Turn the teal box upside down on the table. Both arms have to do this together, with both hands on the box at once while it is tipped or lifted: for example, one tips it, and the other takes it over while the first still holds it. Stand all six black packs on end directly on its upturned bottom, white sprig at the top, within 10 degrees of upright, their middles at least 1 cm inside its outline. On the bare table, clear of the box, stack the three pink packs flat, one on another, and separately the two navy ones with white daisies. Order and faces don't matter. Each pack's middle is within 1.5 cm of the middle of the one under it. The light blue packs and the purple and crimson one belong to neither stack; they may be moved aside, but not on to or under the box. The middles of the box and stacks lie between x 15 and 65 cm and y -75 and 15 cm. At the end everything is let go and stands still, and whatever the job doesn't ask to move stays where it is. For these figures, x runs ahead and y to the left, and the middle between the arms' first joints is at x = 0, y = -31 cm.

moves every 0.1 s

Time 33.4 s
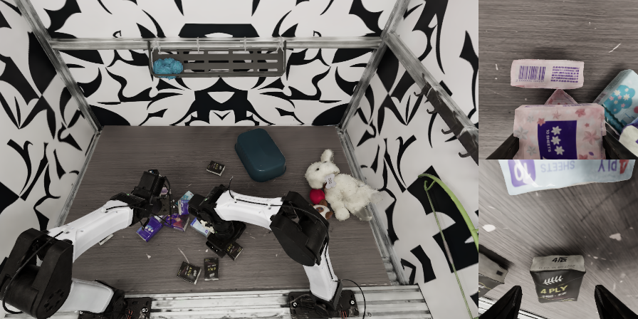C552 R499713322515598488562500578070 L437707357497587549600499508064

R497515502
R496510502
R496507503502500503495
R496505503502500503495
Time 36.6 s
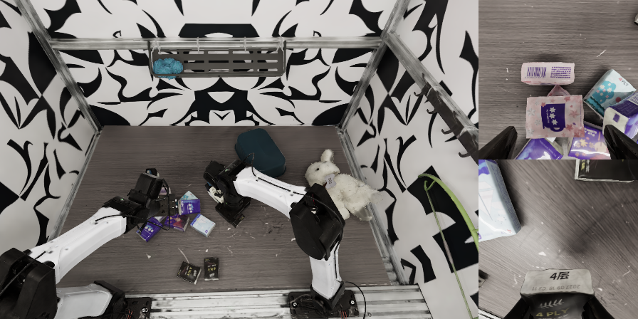C552 R501702344500600501568499573038 L438699354497583555600500506087

R509479535510500504500 L503482504498496503500
R508480536511499505500 L505482505497495504500
R508478541512500506500 L508479507497495505500
R507480536511500505500 L505485506497495504500
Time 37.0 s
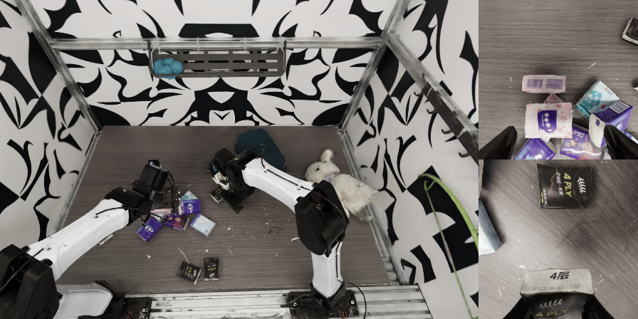C552 R504698357494599511571497571038 L441691358494582557600502508087

R507480537511500505500 L503488504496495505500
R506481538512500506500 L504489503496494506500
R505480543513500507500 L508485505496494506500
R504484535510500505500 L505488504497495505500
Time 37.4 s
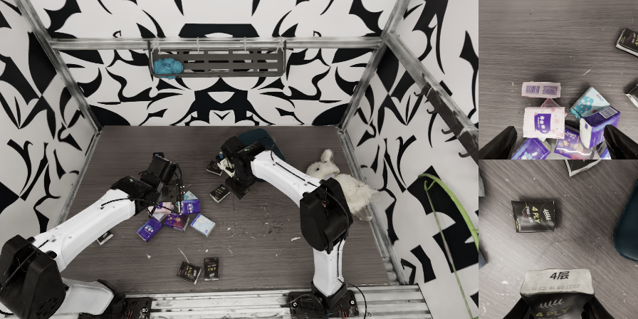C552 R506694368488597521573494568038 L445685361490582557599506510087

R504484537511500506500 L505488504497494505500
R503486539511500506500 L506490503497494507500
R504489542512501507500 L511488505497494507500
R504489547513501508500 L514488506498494507500
